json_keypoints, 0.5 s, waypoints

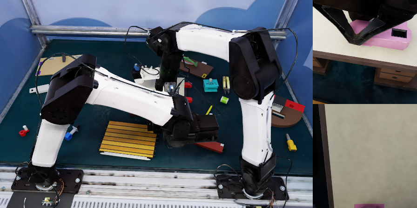R 289 -33 101, 1 16 -99, 100 -7 0, 22. L 193 -48 105, 82 14 -55, 14 -99 -4, 87. Camera -296 -34 686, 67 3 -74, 4 -100 0
{"right": {"points": [287.6, -52.5, 219.4, 268.1, -32.1, 101.0, 309.7, -34.9, 101.0]}, "left": {"points": [93.7, -64.3, 171.0, 199.8, -100.8, 102.7, 185.2, 5.3, 107.3]}}

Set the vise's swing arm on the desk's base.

{"right": {"points": [276.8, -48.7, 218.2, 280.1, -27.9, 99.6, 295.5, -40.7, 99.5]}, "left": {"points": [93.7, -64.3, 171.0, 200.0, -100.8, 102.8, 185.3, 5.4, 107.5]}}
